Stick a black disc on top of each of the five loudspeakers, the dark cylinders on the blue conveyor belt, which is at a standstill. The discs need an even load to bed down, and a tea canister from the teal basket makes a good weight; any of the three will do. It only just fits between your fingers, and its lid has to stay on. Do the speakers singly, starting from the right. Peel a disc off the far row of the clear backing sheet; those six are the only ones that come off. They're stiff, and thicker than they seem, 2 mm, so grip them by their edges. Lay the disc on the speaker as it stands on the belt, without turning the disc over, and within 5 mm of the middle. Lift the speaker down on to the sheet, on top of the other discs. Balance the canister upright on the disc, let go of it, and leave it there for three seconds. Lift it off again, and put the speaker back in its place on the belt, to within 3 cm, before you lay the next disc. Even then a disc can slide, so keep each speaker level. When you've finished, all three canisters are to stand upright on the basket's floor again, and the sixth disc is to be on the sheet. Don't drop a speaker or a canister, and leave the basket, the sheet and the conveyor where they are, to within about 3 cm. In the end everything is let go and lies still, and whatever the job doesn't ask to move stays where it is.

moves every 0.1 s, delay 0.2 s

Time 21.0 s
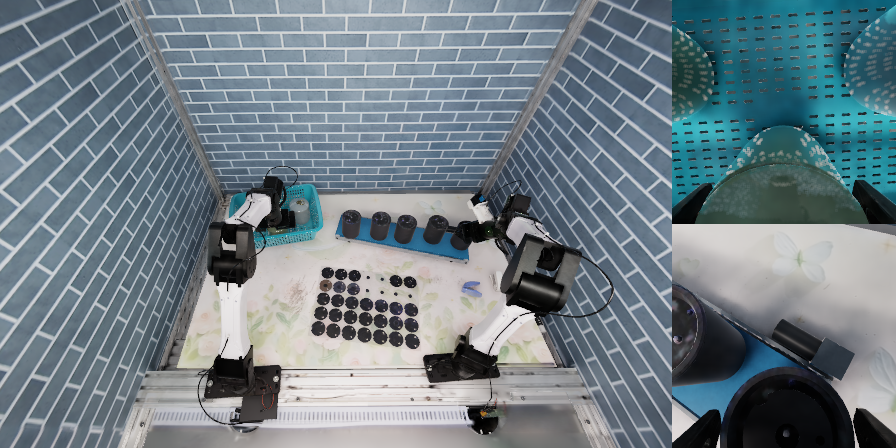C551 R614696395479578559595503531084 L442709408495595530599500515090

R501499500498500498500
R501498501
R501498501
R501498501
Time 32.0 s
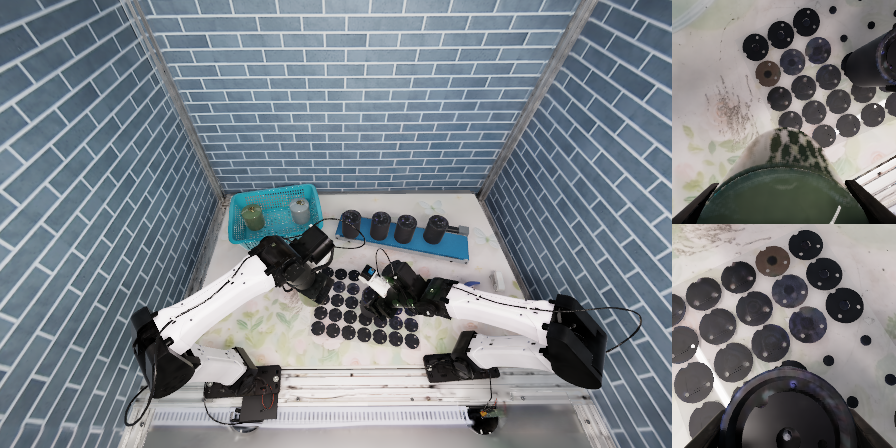C551 R526702334451580534557500582069 L482673330516595527585500448077

R501501499499500499513
R503504498
R504504497498500498500
R504504497498500498500
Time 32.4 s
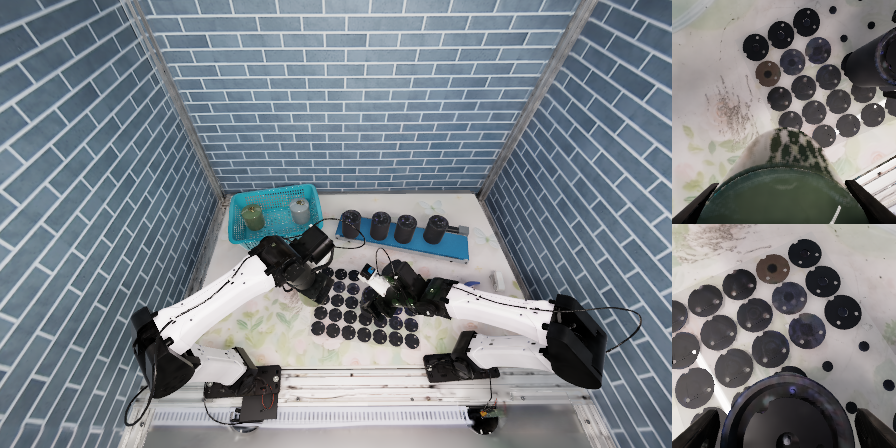C551 R525701334450579535557500582086 L482673330516595527585500448077

R504492497
R503481498
R503465498
R503452500
R519461494
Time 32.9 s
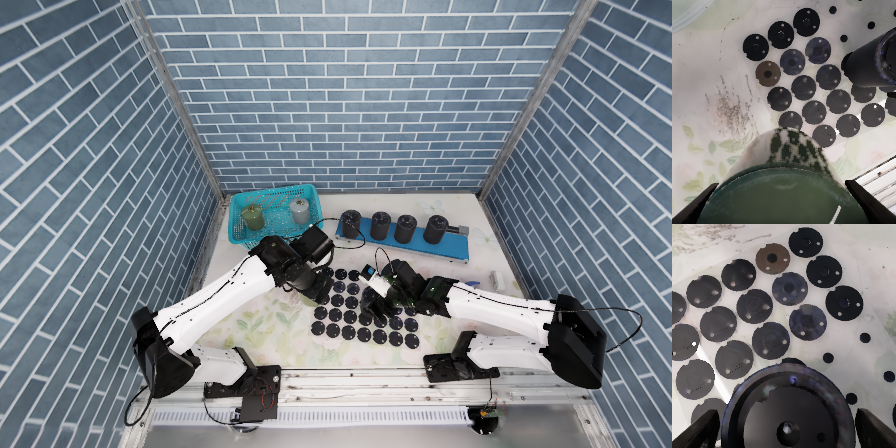C551 R526699334452581533557500582086 L482673330516595527585500448077

R534476487
R538491485498499497500
R539501482497497496500
R541509479496496495500
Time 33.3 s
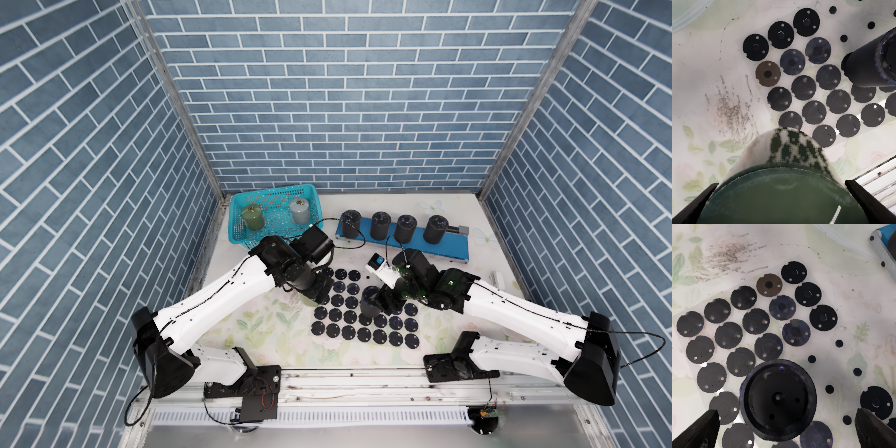C551 R532685334449577538559500581086 L482673330516595527585500448077

R544512478496496496500
R544510476497495497500 L509501501
R542509476497494498500 L518501502
R531509477497493497500 L519501502
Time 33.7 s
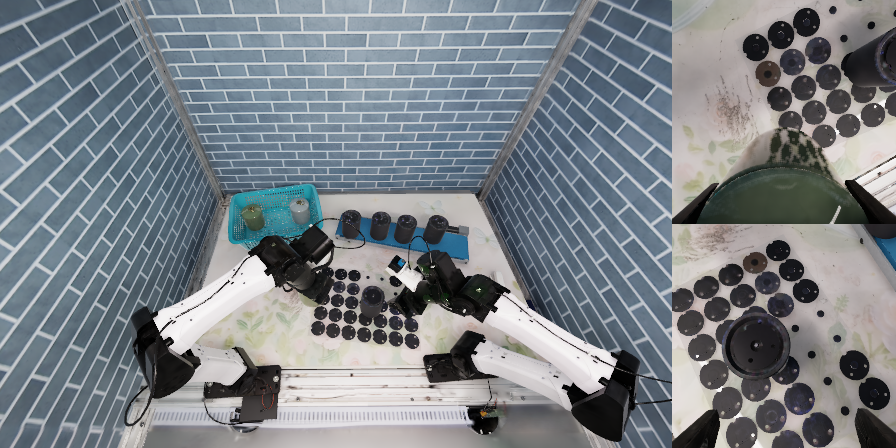C551 R546686330451578539561499579086 L483673330516595527585501448077

R524509477496492498500 L527501503
R520509477496491498500 L532501504
R521508480496492499500 L536501504
R518507480497492500500 L538502504
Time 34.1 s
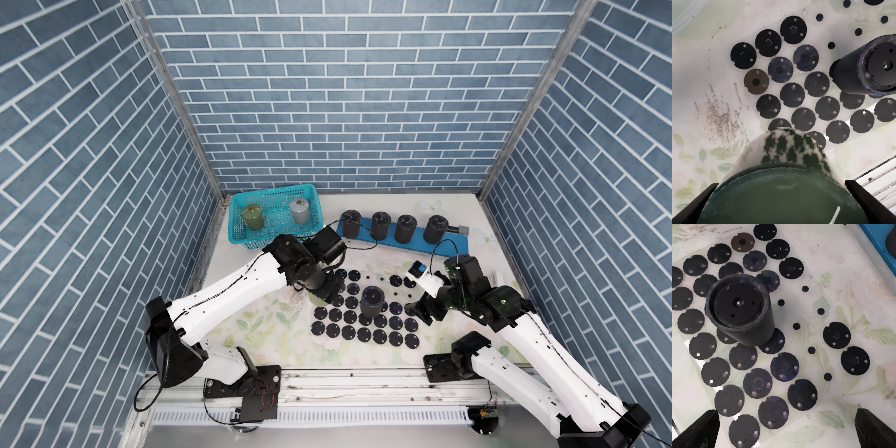C551 R557686327453579539562498578086 L492674330516595526584501446077

R513506480497490501500 L538502505500497500490
R511503480498490502500 L540501505500497500490
R504501483499490502500 L526502504
R500499484500490503500 L524503503
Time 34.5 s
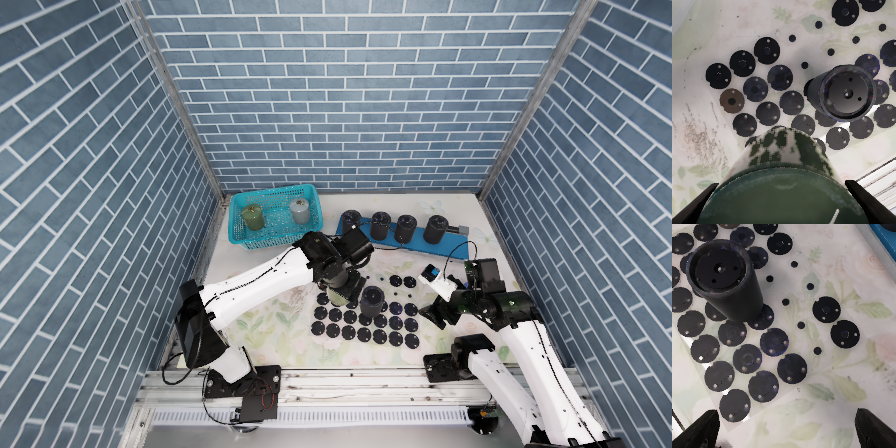C551 R565688325455581539564499577086 L506674331517595526584500446077

R498498485500489503500 L526503502500497501490
R502497488500492503500 L532502503
R499496490500493503500 L524504500
R495495491500493503500 L516508500499498503490
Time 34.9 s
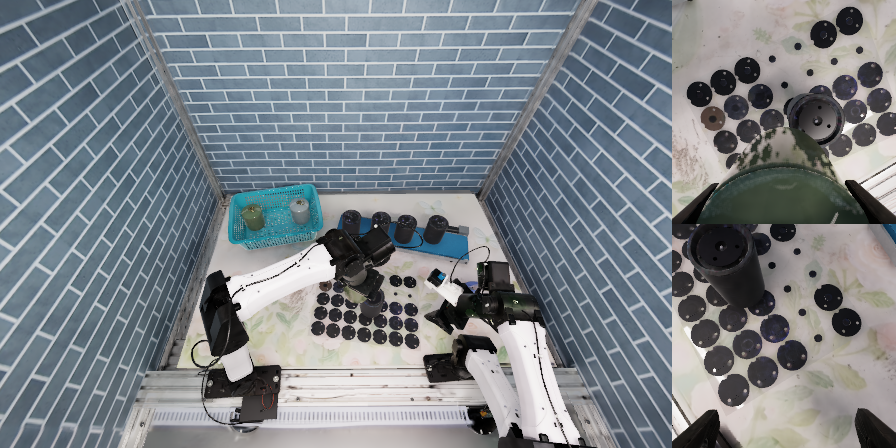C551 R568689322455581537562499579086 L518674333519594527585499447077

R492494493501493504500 L509510501499498504490
R492494494501495504500 L509511501499498504490
R493494495501496504500 L508511500499499504490
R494494496500497504500 L505509500499499503490
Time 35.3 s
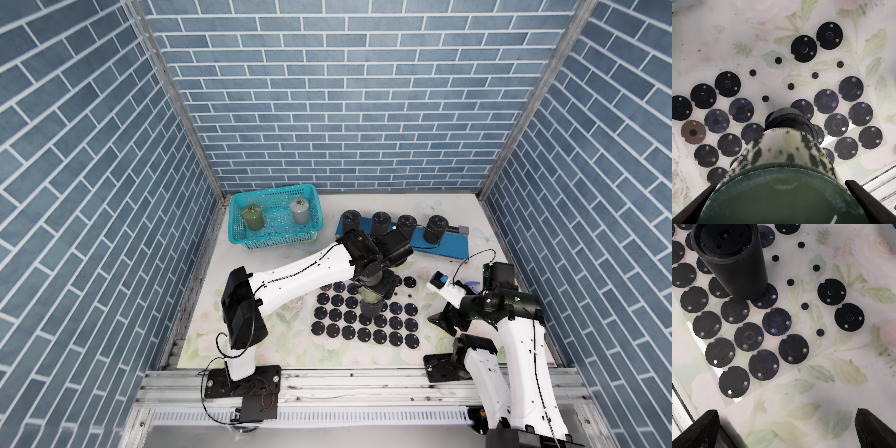C551 R569689321454581535559499581086 L525676333519594527585499447077

R495495497500498503500 L502507500
R496496498 L499507500
R498499498 L499509500
L499511500
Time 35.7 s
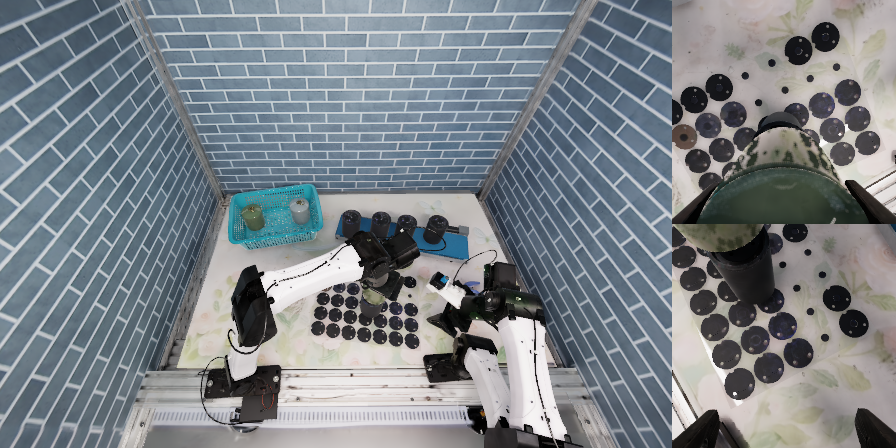C551 R568688321451580535557500582086 L528678333518595527585499448077

L499513500
L497514500
L496514499500500504490
L494513499499500504490
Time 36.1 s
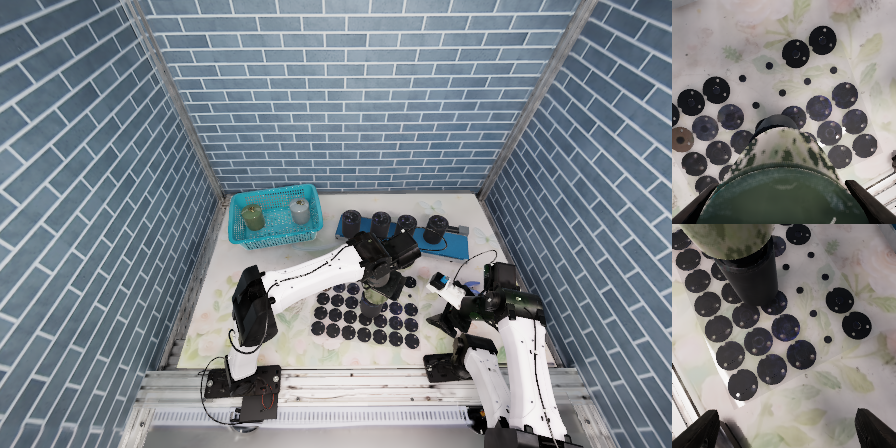C551 R567688320450579534557500582086 L529678334519594527585498448077

L494512499499500504490
L494512499499499504490
L494512499499499504490
L494510499499500504490
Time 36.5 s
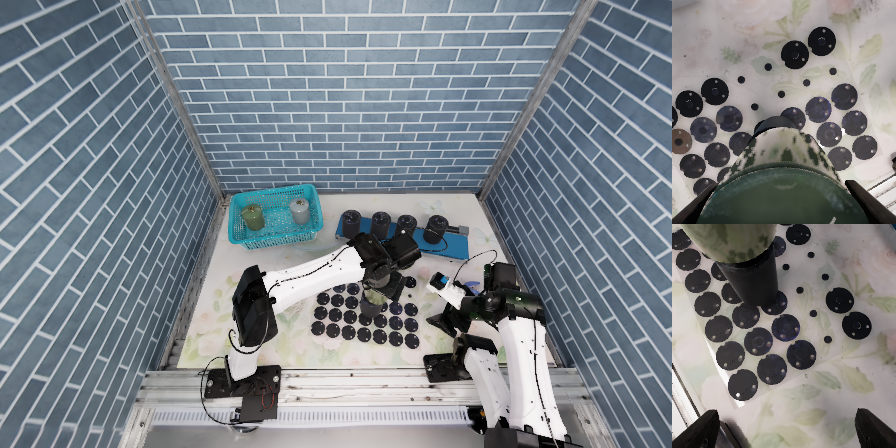C551 R567688320450579534557500582086 L529679334519594527585498448077

L496506499
L497502500
L498500500
hold
